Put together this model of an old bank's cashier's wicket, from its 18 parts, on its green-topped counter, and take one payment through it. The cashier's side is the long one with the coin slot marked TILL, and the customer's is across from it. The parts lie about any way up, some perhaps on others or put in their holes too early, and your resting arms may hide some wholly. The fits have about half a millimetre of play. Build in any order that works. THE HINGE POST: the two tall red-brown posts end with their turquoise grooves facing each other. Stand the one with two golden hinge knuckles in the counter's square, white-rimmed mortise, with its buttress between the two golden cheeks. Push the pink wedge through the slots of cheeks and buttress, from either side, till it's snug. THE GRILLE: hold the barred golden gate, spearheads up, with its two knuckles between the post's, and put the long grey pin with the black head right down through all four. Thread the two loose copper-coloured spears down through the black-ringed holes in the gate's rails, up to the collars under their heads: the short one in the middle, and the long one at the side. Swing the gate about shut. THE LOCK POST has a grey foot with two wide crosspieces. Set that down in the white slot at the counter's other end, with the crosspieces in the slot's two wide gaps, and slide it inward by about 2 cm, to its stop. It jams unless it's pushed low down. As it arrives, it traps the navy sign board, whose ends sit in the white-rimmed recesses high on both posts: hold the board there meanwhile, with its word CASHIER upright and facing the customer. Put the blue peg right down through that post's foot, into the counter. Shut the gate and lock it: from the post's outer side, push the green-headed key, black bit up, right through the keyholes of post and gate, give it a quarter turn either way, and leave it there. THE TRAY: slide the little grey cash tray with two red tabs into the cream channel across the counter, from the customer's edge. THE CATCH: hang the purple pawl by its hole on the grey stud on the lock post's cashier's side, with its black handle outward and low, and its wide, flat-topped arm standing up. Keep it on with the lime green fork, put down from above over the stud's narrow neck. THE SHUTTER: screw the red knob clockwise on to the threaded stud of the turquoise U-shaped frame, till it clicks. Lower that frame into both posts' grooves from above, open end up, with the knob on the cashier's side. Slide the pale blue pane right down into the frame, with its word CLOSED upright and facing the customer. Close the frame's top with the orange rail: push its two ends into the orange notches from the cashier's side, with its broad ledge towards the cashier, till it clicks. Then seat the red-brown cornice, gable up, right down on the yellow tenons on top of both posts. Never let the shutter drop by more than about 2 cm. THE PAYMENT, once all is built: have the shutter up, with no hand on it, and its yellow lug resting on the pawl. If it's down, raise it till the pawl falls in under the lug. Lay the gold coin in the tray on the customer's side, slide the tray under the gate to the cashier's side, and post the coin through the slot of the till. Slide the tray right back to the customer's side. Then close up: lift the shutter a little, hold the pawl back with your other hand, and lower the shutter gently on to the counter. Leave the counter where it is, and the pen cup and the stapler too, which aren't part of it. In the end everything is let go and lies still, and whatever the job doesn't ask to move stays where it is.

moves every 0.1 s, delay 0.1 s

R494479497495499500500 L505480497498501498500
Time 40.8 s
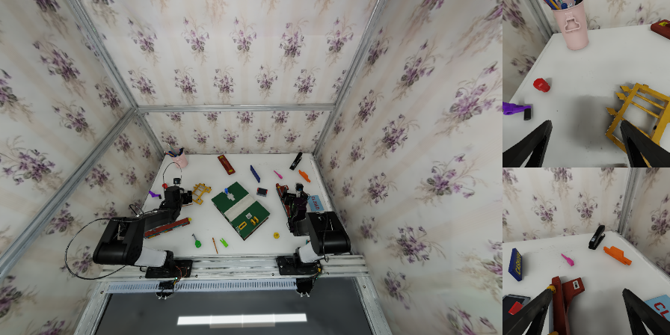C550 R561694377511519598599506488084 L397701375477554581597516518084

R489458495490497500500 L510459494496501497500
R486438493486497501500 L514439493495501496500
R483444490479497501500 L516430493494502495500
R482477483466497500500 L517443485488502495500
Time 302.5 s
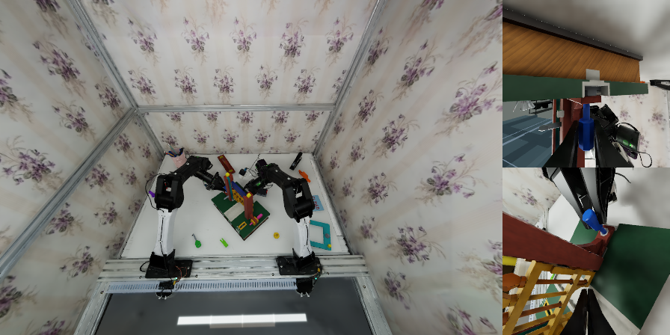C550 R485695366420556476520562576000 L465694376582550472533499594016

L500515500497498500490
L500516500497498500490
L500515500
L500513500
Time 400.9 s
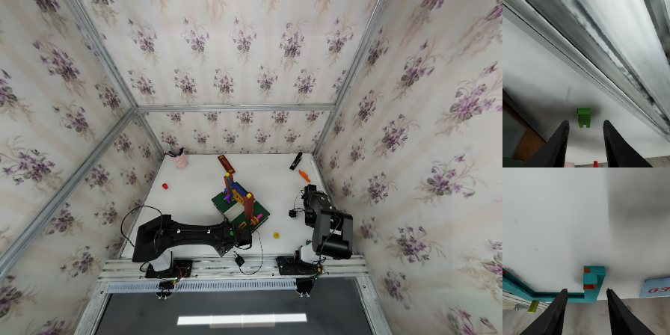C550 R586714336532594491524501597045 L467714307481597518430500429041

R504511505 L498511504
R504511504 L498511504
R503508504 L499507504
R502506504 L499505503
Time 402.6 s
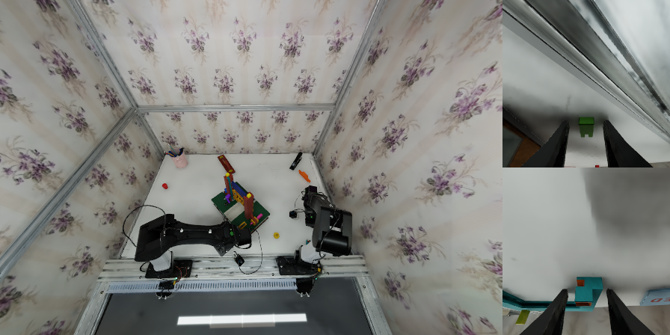C550 R587718337533594493523500597035 L467717308482597518429500429030

R499501500499501501476 L499502500500500500482
R499501499499501501480 L499502499500500500485
R499500499499501501480 L499502499500500500485
R499500499500501501480 L499502499500500500485
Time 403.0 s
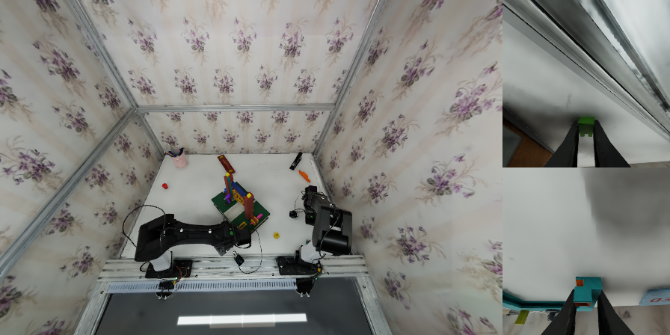C550 R588718337533594492523500597021 L467717308482597519429501429016

L499502499
L499502499
L499502499
L499502499
R500491499 L500493499
R499482499501501500490 L500484498
R499474500 L499475498500499500490
R499468503502501499490 L499467499
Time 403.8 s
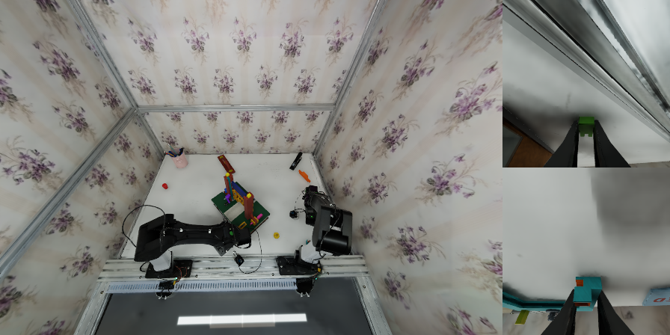C550 R587717336531594490524502597021 L466717308481596519429500429016

R499473503503501499490 L503469500
R499482502 L504475500
R498490499 L502482499
R499491501 L502485498
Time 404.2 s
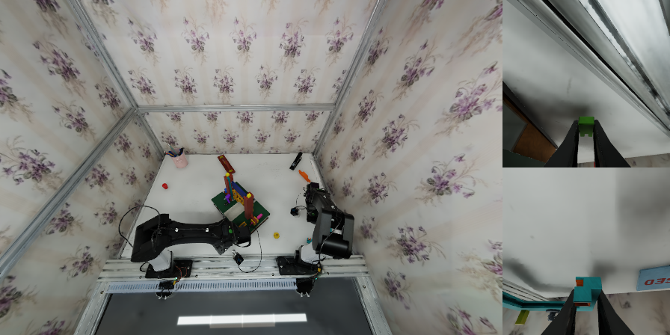C550 R587712336531594490526502597021 L465713309480596519429499429016

R499491503503499499490 L504485499
R500491504503499499490 L505486499
R500492504503499499490 L505487499
R500494504 L503491499
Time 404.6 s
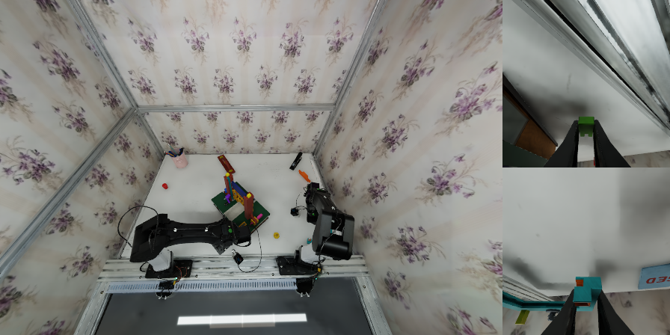C550 R587710336531594490526502597021 L466711309481596519430500429016

R500497502 L501496498
hold
hold
hold
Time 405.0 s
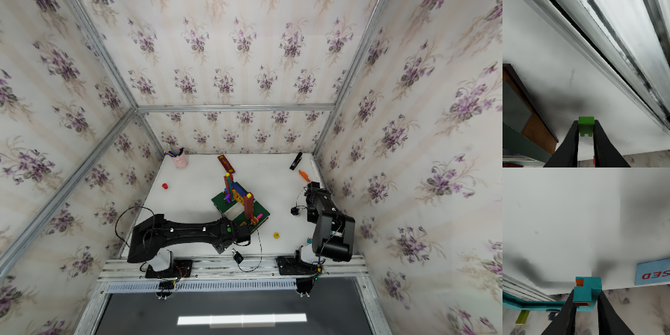C550 R587709337532594491526500597021 L466709309481596519430501429016

L502501500
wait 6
R494488511508502498490 L495489499500495493490
R487475520516505497490 L490477497500491486490
R481465529523508498490 L486469496499488480490
R478461530525511499490 L484468496498487478490
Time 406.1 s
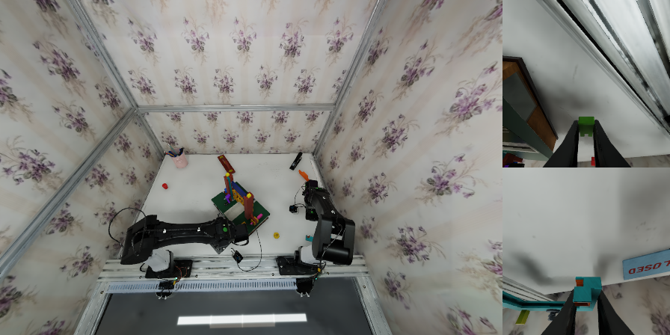C550 R584705341533594501525490596021 L465705308489597520433508426016

R477467527522512502490 L486477497497487480490
R476472525519513504490 L488486496496487483490
R482480520515512504490 L492493496496490487490
R481480521516513505490 L495494497496490486490
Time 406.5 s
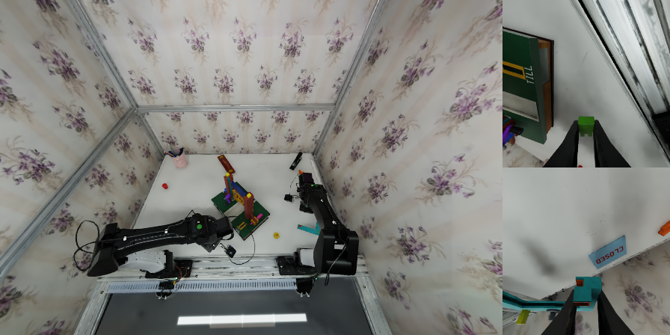C550 R577693350534592520532469589021 L460695308508598520446521419016

R479479523517514505490 L497493499497490485490
R480479523516513505490 L498493500497490485490
R480477526517514506490 L500492501498490484490
R480478527517515506490 L502492502497489483490
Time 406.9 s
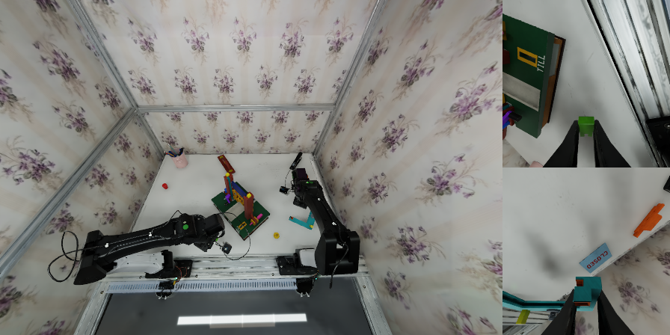C550 R568685357531590532542457580021 L458690308521596521459527413016

R482482525514514506490 L502494502497491485490
R480484527514514507490 L504493504497490484490
R480484529515516508490 L506492505498489482490
R482486526514514507490 L506494505498491484490
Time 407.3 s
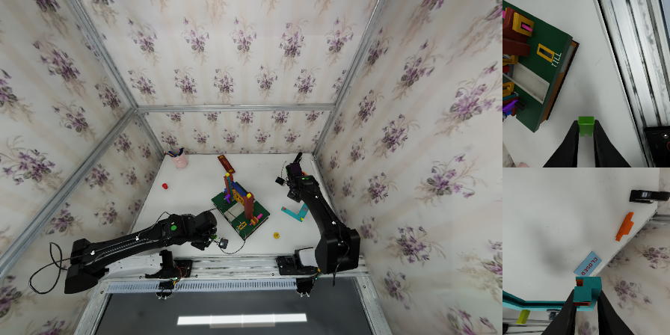C550 R562679363529587540551450570021 L458688308530593522471531410016

R481483528515515508490 L508491506498490483490
R480481531517516509490 L509490509498489481490
R483483529515514508490 L509493508498491484490
R482481530517514509490 L509491510498490482490
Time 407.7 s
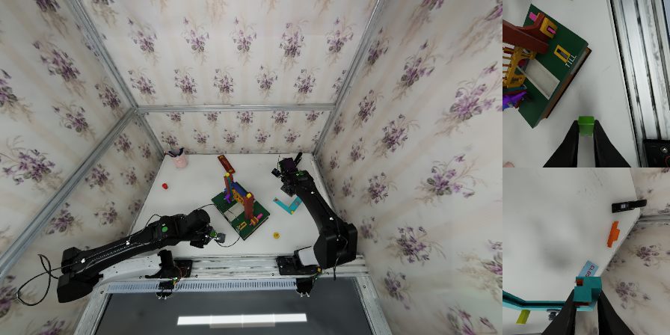C550 R553672370527583549563446556021 L457685311542587526488534407016

R481478531519515510490 L511489512498489480490
R484482528517513508490 L510491511499491483490
R482478530519513510490 L512488513499490482490
R482475532520515511490 L513486516499489480490
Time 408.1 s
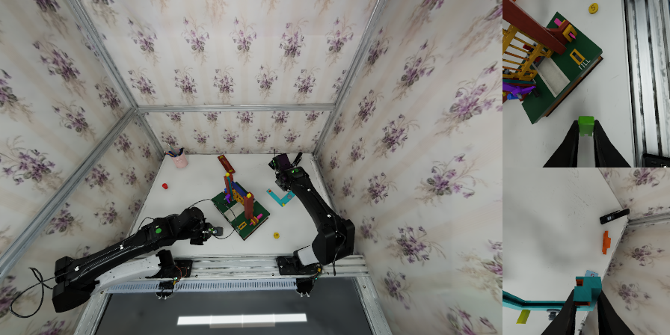C550 R548666375526578556572445543021 L458682313551581530502533406016

R486479528517512509490 L511490514499491483490
R484474529519512511490 L511488517499490481490
R484472527520513512490 L513485520500489479490
R481464529523514514490 L512484526500487477490
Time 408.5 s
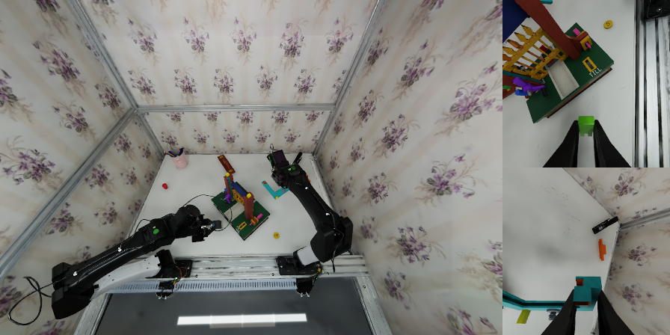C550 R544660379525573563579446530021 L459680317557575534516531406016

R480460529525515516490 L513482529500486475490
R483457526526516517490 L514480534500486474490
R485456524526516517490 L514479536501486473490
R486454521526515517490 L514479541502487473490
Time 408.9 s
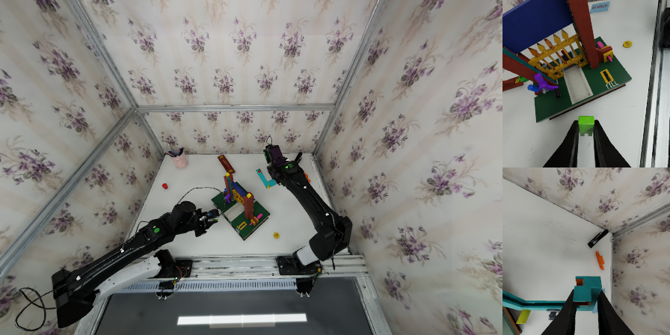C550 R537648384524561575588454509021 L460677327564562545540523411016

R488453518526515517490 L514479544502487472490
R491452514526514517490 L514481548503488473490
R493451510526514518490 L514480549504489473490
R496461509521512514490 L512480537506493478490
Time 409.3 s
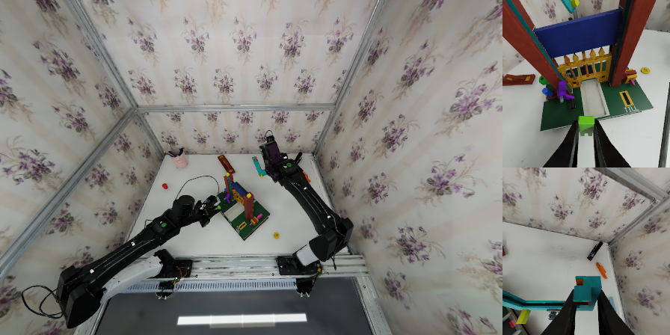C550 R533637385524551583593465494021 L462677338567553552555512418016

R499456504523512515490 L510477534508495480490
R500450500525512517490 L509477534508495481490
R501457500521510514490 L507483527507496485490
R504450495523511516490 L506487522507497487490
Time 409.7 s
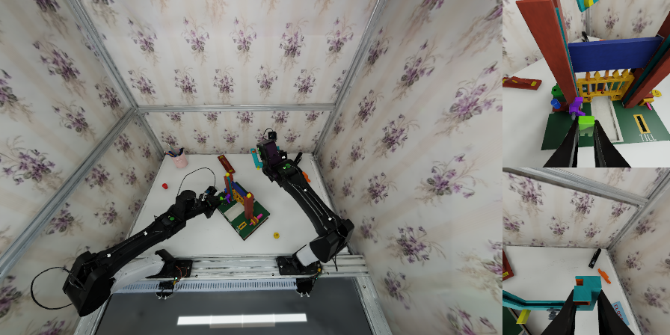C550 R531628384526540588596477482021 L464676350569542559564502424016

R506447491524512517490 L505485518507499488490
R505454492521510515490 L503487515507499491490
R507455489521510515490 L502490514506499492490
R509459488520510514490 L503489512506499492490
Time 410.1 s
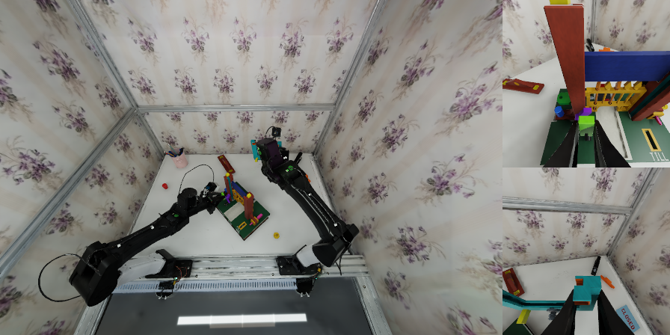C550 R531619381529531591596488474021 L465675354570537561566499425016

R508461488519510514490 L502490513506499493490
R507465490518509513490 L501492511506499494490
R506473495514507510490 L501495511506499494490
R505480499511506508490 L501498511506500494490
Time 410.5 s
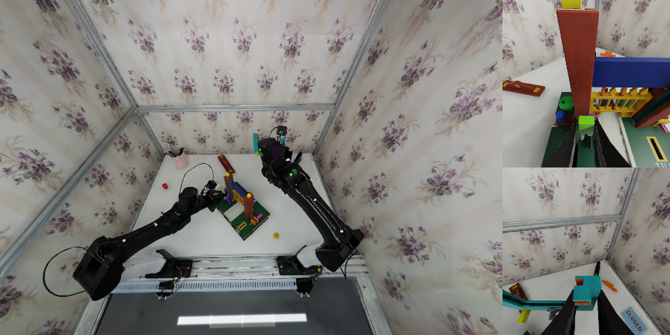C550 R533611377532523592595498468021 L466675357570534563567498426016

R504485502509505507490 L500499509505500494490
R502487503508504507490 L499500505505500495490
R501487503508503506490 L500498503506500496490
R501487503508503506490 L500500502506501496490
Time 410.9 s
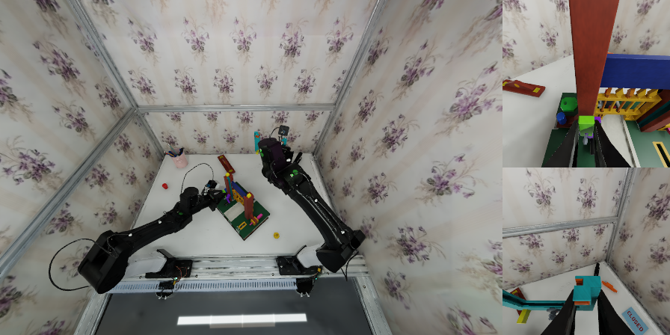C550 R533610376534521592594501465021 L466677359570532564568497427016

R500489503507502505490 L500503502505501497490
R500492502505501504490 L500503501505501497490
R500496502503501503490 L499499501505500497490
L499496501505500497490
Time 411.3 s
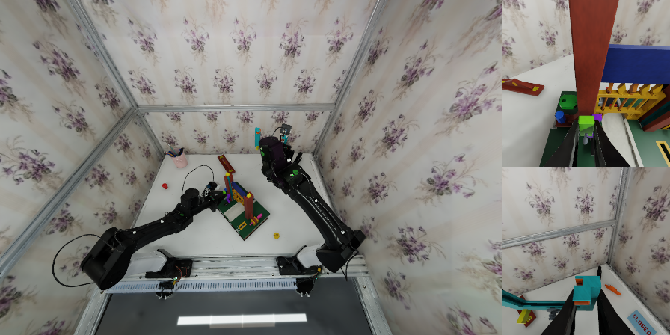C550 R534607377535517592593507464021 L466679359570532563568496427016

L500494502505500497490
L499494502505500497490
L499495501504500497490
L499496501504500498490
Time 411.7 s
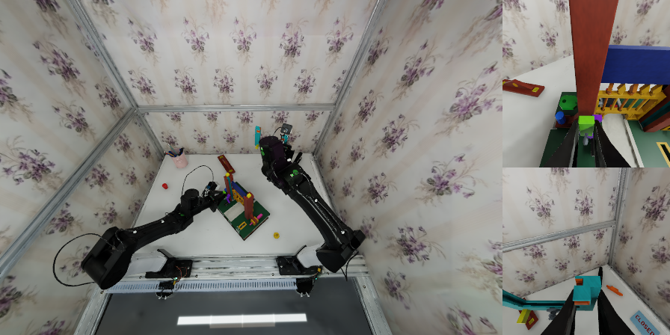C550 R534606377535516592593509463021 L466679359571531564568497427016

L499496501504501498490
L500496502503501498490
L500496501
L501497500
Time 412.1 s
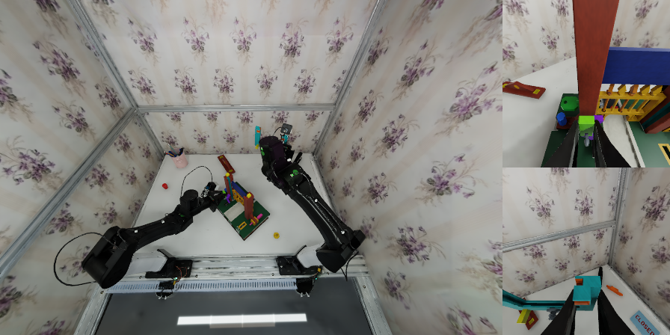C550 R534606377535516592593509463021 L466679360571527565568497426016

hold
hold
hold
hold
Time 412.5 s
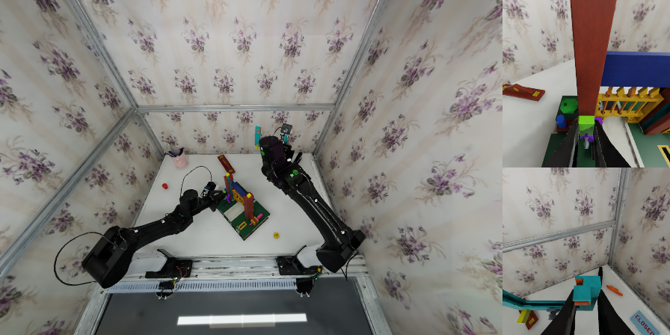C550 R534606377535516592593509463021 L466678360572527564567497426016

L499503500
L499505499
L499506499
L500506500
L500505500
L500504500
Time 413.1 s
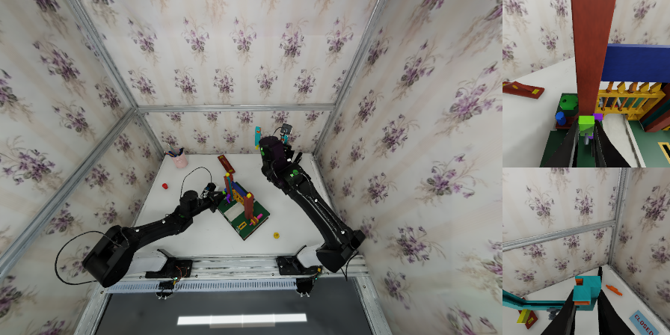C550 R534607377535517592593508463021 L466680359572527564567497426016

L500502500
hold
hold
hold
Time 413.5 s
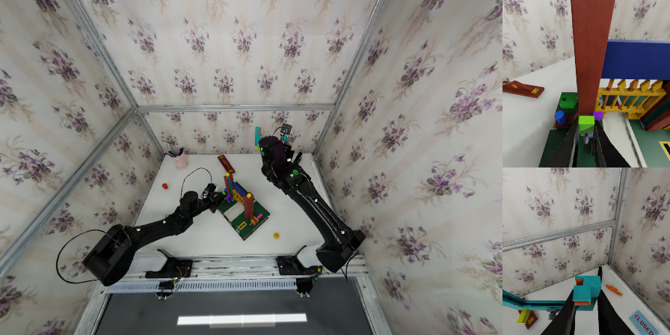C550 R534607377535517592593508463021 L466681359572527564567497426016

hold
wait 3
L500501501
L500502501
L500502501
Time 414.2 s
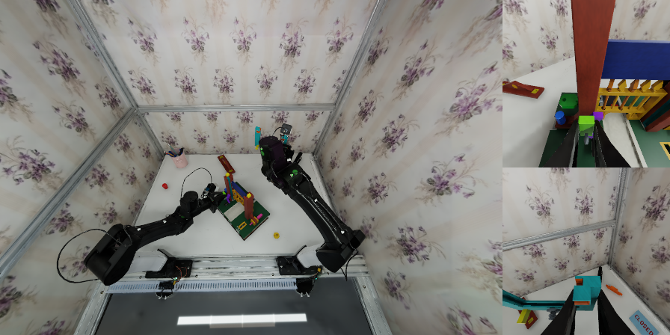C550 R534607377535517592593508463021 L466681359572527564567497426016

L500501500
L500501500
L500502500
L500503500
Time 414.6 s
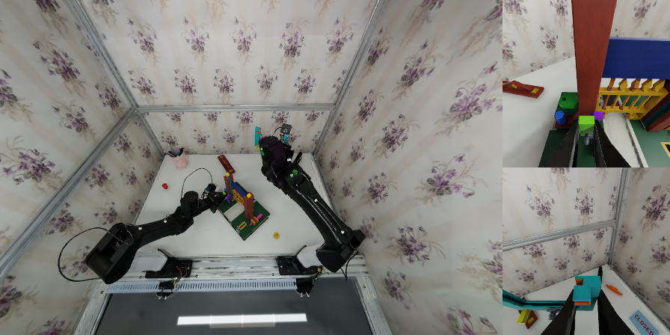C550 R534607377535517592593508463021 L466681359572527564567497426016

L500504500
L500505500
L500505500
L500504500
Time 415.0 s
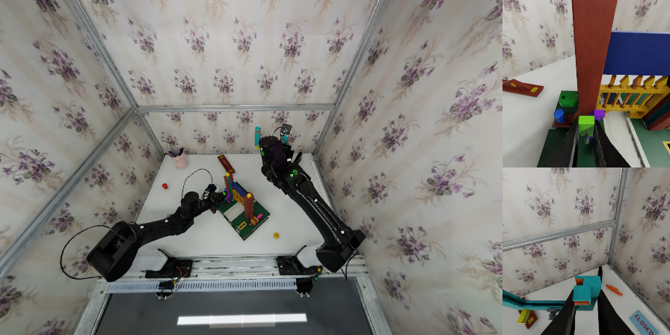C550 R534607377535517592593508463021 L466683359572527564567497426016

L500504500
L500504501
L500504501
L500504500
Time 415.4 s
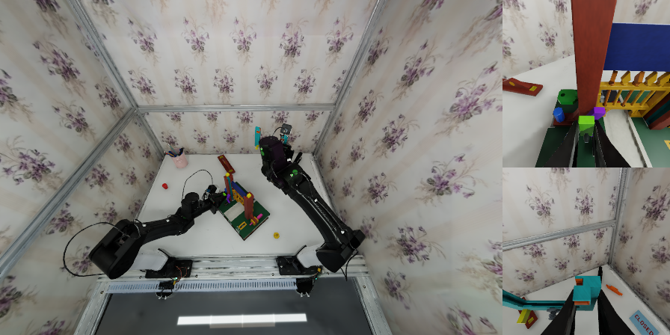C550 R534607377535517592593508464021 L466685359572527564567497426016

L500504500
L500503500
L500502500
L500503500
